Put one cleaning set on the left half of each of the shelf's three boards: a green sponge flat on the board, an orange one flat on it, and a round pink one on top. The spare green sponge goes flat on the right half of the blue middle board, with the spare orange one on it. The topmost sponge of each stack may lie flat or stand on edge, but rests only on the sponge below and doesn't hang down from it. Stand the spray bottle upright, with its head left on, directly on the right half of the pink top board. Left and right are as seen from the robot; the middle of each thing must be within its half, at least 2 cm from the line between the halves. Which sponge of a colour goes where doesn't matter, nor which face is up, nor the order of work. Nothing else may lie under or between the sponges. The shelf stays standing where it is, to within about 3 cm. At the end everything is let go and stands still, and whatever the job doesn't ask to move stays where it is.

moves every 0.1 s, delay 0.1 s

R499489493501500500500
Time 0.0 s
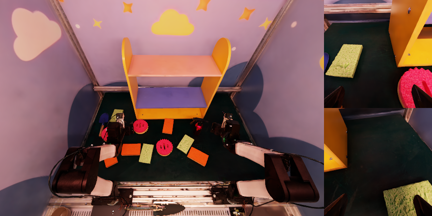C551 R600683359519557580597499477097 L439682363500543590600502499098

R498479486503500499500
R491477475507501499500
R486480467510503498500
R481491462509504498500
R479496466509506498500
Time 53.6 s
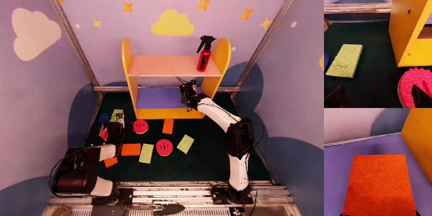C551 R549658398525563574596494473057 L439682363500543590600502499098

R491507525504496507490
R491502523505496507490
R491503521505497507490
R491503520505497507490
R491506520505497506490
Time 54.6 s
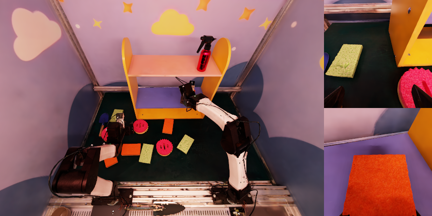C551 R549661401523563574597495475057 L439682363500543590600502499098

R494504516503498506490
R495503513503498505490
R495500510503498504490
R495494506503499503490
R496495503
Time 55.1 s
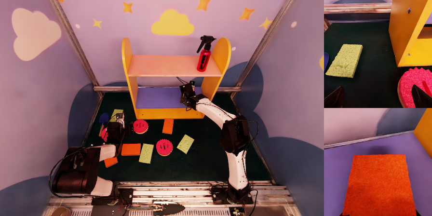C551 R548663404519563576597500476057 L439682363500543590600502499098

R498496502
R499497501
hold
hold
hold
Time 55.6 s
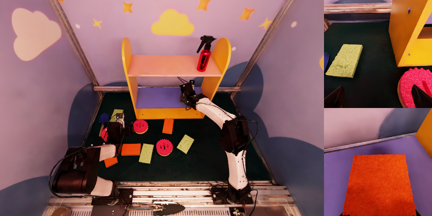C551 R547662405518562577597501477057 L439682363500543590600502499098

hold
R500500499500500500540
R500501499500500499540
R500501499500500499533
hold
hold
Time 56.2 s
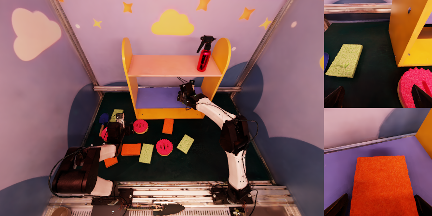C551 R547662405518562577597501477096 L439682363500543590600502499098

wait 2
R499492487 L501490496498504500500
R496483475 L502480493496508500500
R496475464501501499500 L503479490494512501500
R494462457504500500500 L504483490494515501500
R496453455506501501500 L507498486490517502500
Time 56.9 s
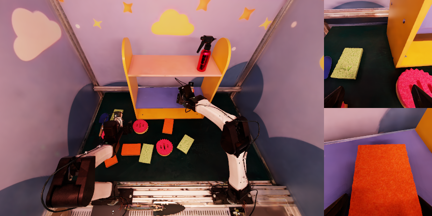C551 R545662400518563576597498478096 L438675362504543590600502495098

R501460466506502501500 L508508485489515501500
R507468466505503500500 L509506485490516502500
R511477462504503499500 L509501486492517502500
R512479455504502499500 L509498486492518502500
R508477466505502500500 L508497489495515501500
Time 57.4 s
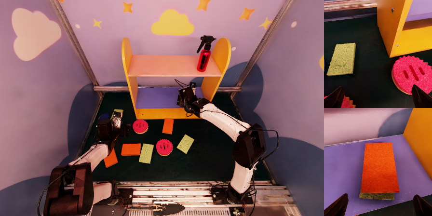C551 R545651386519558579598498478096 L438677357517553583598502479098

R514477469505502502500 L509499488494516501500
R523484468504502502500 L509500485493516502500
R530492461502501501500 L509499484493518502500
R524490470503501501500 L508497487495515502500
R525489474503500502500 L508499486494515502500
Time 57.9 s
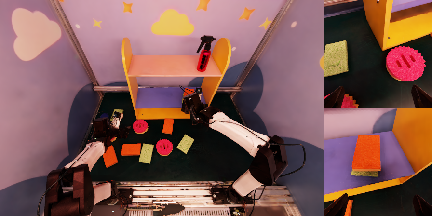C551 R550648373519556581598498479096 L439676354528559576593502464098

R529494476 L509500484494516502500
R538501471499499501500 L509499483493518502500
R530499478 L508500485494515501500
R527499479499497502500 L509502484493515501500
R527503478498495502500 L509506482492516501500
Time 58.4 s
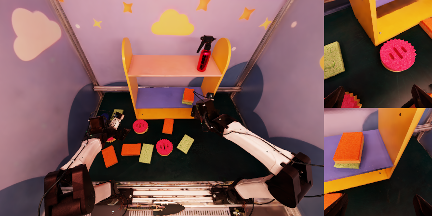C551 R562646364520555581597499477096 L440675351535564568587505450098

R533509473497495501500 L508506480491517501500
R526505478498496501500 L507505483492515501500
R523504479499495502500 L509505481492515501500
R524508478498494502500 L510505480492516501500
R532513474497495501500 L509505479491517501500
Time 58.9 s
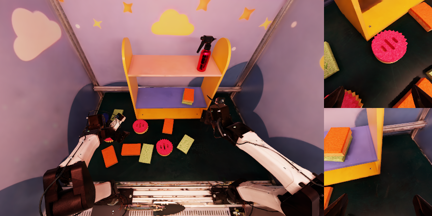C551 R575648356518557580598499478096 L440676347541571558578505438098

R523509479497495501500 L508504481492514500500
R520509480498494502500 L508504480492515500500
R522514478497493501500 L509505478492516500500
R529520473496493501500 L509504478491517501500
R520514479497493501500 L509503480492514500500
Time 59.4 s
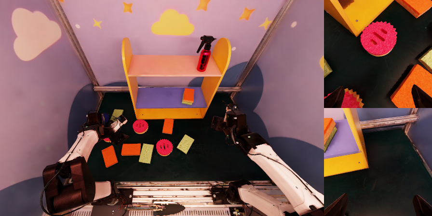C551 R589651347518559579598499479096 L441677344545576546567506426098

R516514481497492501500 L509503479492514500495
R517519480496491501500 L509504477492514501495
R524525475496492501500 L509505476491516501500
R516520479497492502500 L508505478492513501500
R501512488498491502500 L507506475491516503500
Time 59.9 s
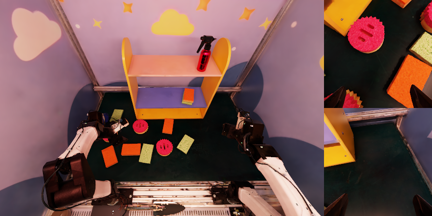C551 R602657339518560578598499478096 L442677340548580536554506416093

R491507495498491502500 L507507471490519506500
R489507497498493502500 L507508469489523508500
R491507497498495502500 L508509466489525509500
R492507496498496502500 L508511464489525510500
R493507496498496502500 L508511463489525510500
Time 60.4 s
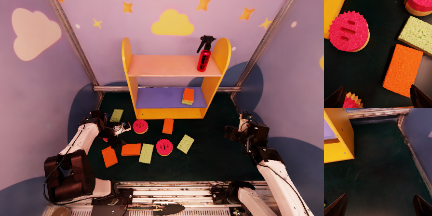C551 R603657338515561578598498482096 L443679335545586523533507406093

R495506496498497502500 L506508469490519507500
R496505497 L506510473491514505500
R498502498 L505511477492510503500
L507512478491509502500
L507514477491508502500
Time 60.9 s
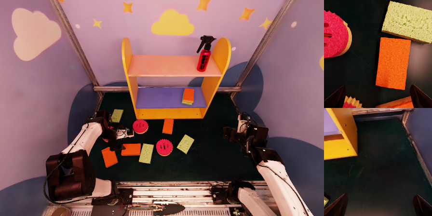C551 R601659337511562577599500486096 L445681331540591513514508401093

L507515477491507501500
L507515477491507501500
L506514479491506501500
L506512480492505501500
L505511481492504500500
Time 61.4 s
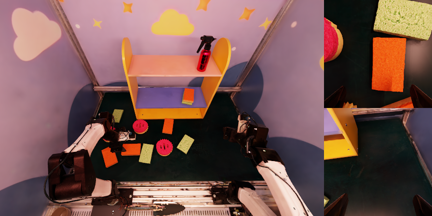C551 R601659337511562578599500486096 L446684329537592509506507400093

L504509481492503500500
L503506483492502499500
L503506483492502499500
L504506482492502499500
L504506482492502499500
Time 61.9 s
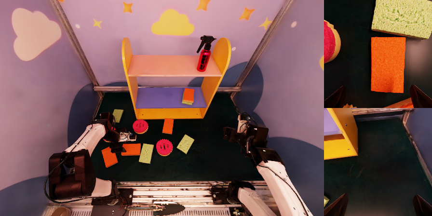C551 R601659337511562578599500486096 L446685328536593509505507400093

L504505483492501499500
L502504486493501499500
L501502491495500499500
L501501494497500499500
L500500497
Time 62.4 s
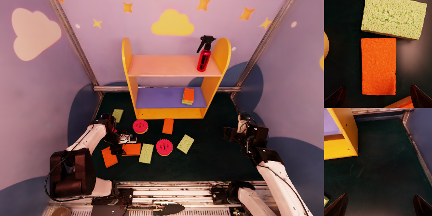C551 R601659337511562578599500486096 L447687324537593502503501400093

hold
hold
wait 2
L506509502
L510517502
L512522504
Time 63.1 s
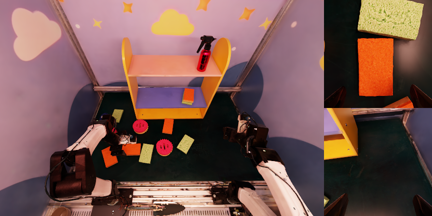C551 R601659337511562577599500486096 L448688323537593500502499400093

L511520508
L508516512504497500500
L506513512504497500500
L505510511504497500500
L505508510504498500500
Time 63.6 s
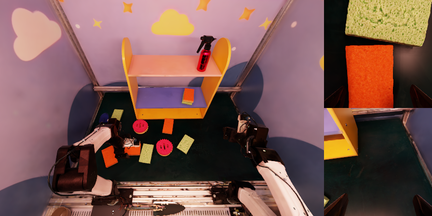C551 R601659337511562577599500486096 L451695322537593498501497400093

L505507509503498500500
L505508509503498500500
L504509508502498500500
L503507508502498500500
L502504508503498500500
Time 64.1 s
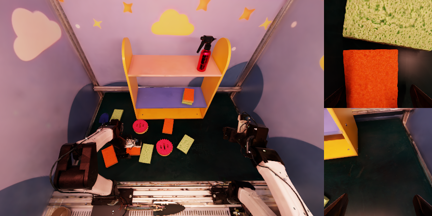C551 R601659337511562577599500486096 L453699322537593499502498400093

L502501507503498500500
L502500506503498500500
L502499506
L501499507
L501499506
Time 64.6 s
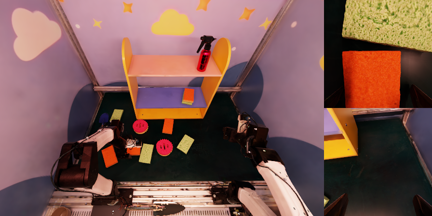C551 R601659337511562577599500486096 L453700323537593500503499400093

L500499504
L500499502
hold
hold
hold
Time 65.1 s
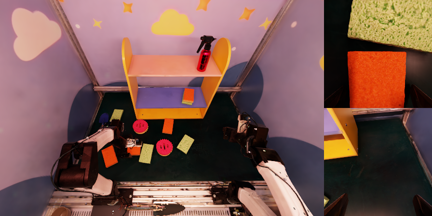C551 R601659337511562577599500486096 L453700324537593502504500400093

hold
hold
hold
hold
L500500500499500500460
L500500500499500500460
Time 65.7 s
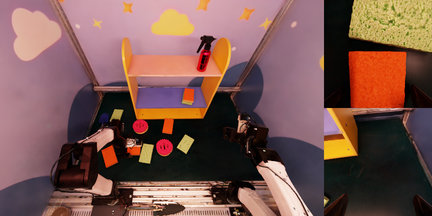C551 R601659337511562577599500486096 L453699324537593502504501400083

L500500500499500500460
L500500500499500500460
L500500500499500500460
L500500500499501500460
L500500500499500500460
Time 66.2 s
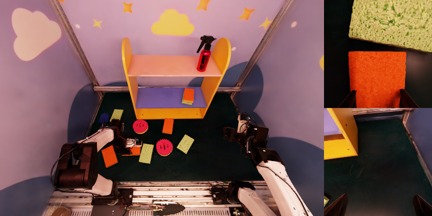C551 R601659337511562577599500486096 L453699324537593502504501400055

L500491501
L501482501
L503470503500497500490
L505461503501495500490
L504469501501495500490
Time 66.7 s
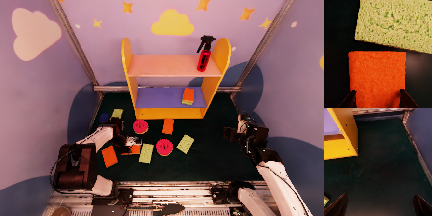C551 R601659337511562577599500486096 L454694325537593502505500400055

L502482499499496500490
L500495496497498500490
L500499497
hold
L500499502
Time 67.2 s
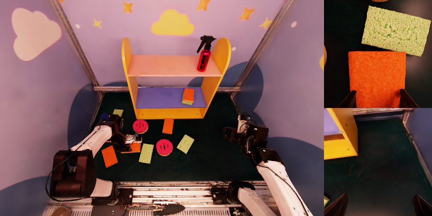C551 R601659337511562577599500486096 L454689325537593503507500400055

L500499502
L500499502
hold
hold
hold
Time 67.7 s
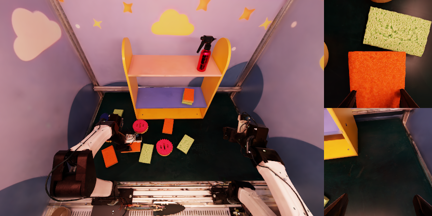C551 R601659337511562577599500486096 L454688325537593503508500400055

hold
L515491503500494500490
L530481505501489499490
L541479507501486500490
L541479509502482500490
L535484511502481500490
L535487513503480500490
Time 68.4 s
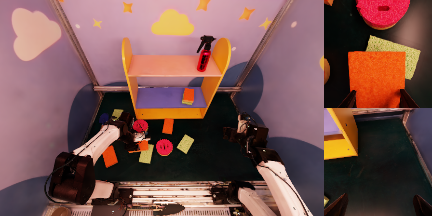C551 R601659337511562577599500486096 L468683324537593503516497401055

L537487515504480500490
L540486517505481500490
L541487519505480499490
L541490520505480499490
L542492519504480500490
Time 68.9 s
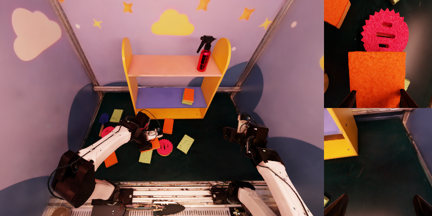C551 R601659337511562577599500486096 L485680325535593508532496405055

L532493518505483499490
L533491519505483499490
L535492519506482499490
L542491520506482499490
L535492517506485498490
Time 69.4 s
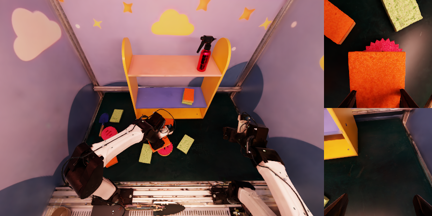C551 R601659337511562577599500486096 L499679327531594513547497412055

L534493518505484498490
L536493518505483498490
L543494519505482498490
L534495514505486498490
L532498513505485498490
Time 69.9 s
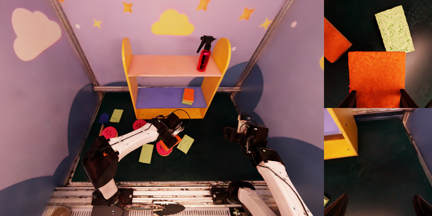C551 R601659337511562577599500486096 L516678329529594518560498420055

L533500514505483499490
L540501516505482499490
L541508514504482498490
L535513513504482499490
L527515514504483499490
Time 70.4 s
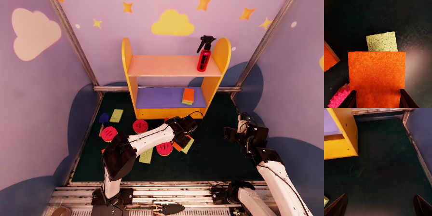C551 R601659337511562577599500486096 L531681330525594523572498430055

L517508514505487499490
L512508513505490498490
L510507513505492498490
L512508514506493497490
L513509513506495497490
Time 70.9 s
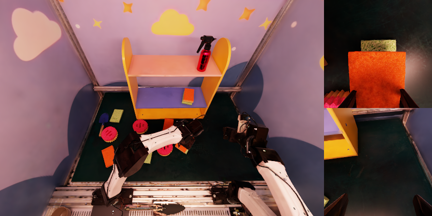C551 R601659337511562577599500486096 L536687331521595525580499439055

L512506512506496497490
L510504512506496497490
L508504512506497497490
L508504512506497497490
L507505511506498497490
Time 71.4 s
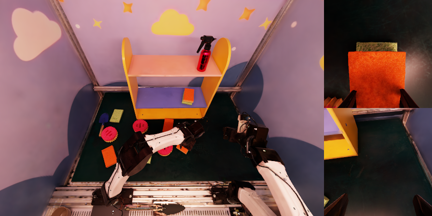C551 R601659337511562577599500486096 L538691331520595526581499442055

L506506510506498498490
L504505509506498499490
L502505508505499499490
L501504508505499499490
L500504508504499500490
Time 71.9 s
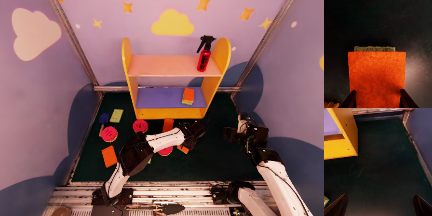C551 R601659337511562577599500486096 L540692332521594527582498443055

L500504508504499500490
L500503508504499500490
L500503507504499500490
L500502505503499500490
L500502503
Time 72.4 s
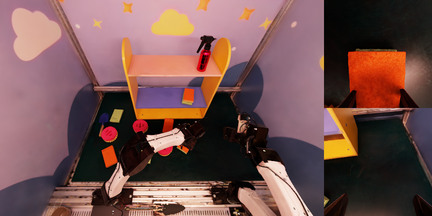C551 R601659337511562577599500486096 L540693333521593530582499443055

L500501502
hold
hold
hold
hold
L499500499500500500539
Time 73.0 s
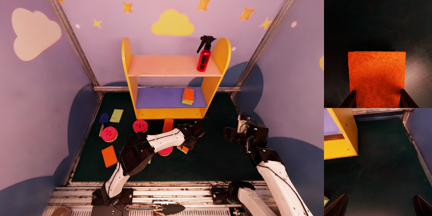C551 R601659337511562577599500486096 L540693334522592532582500443055

L499500499500500500539
L500500500500500500531
L501498500
L501498500
L501498501
L501498501
L498487497
L495476493
L485460487500502500500
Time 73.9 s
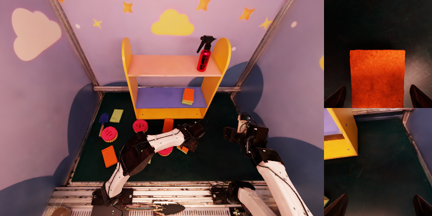C551 R601659337511562577599500486096 L540694334521593531583500443093

L477444482
L467444480501504498500
L460456480500506499500
L458475481499507501500
L457489482498508502500
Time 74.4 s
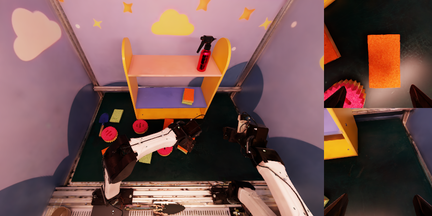C551 R601659337511562577599500486096 L530679328523592532581500441093

L456495484498509501500
L459494486498509499500
L463492488500509497505
L468492490501510495505
L472495490500510496500
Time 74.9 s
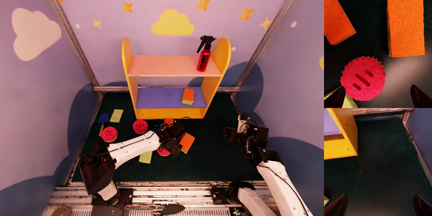C551 R601659337511562577599500486096 L511679323520594528577503436096

L481495493500508496500
L489499496501507496500
L493504496501507496500
L493505497500506496500
L495503499500505496500
